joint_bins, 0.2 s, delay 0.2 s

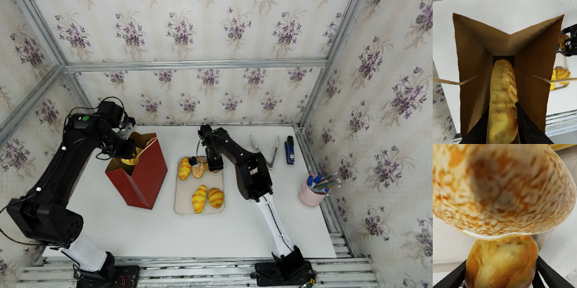R joints 27 145 127 -64 3 -73, 462 -66 22, 16 2 -99, 97 18 16, 68. L joints -9 96 105 -79 2 3, 353 241 250, 32 -8 -94, -20 -98 2, 29. Camera -136 -67 862, 66 -1 -75, -2 -100 0

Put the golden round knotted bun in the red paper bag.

128 123 148 107 125 133 149 128 127 127 129 128 128 112
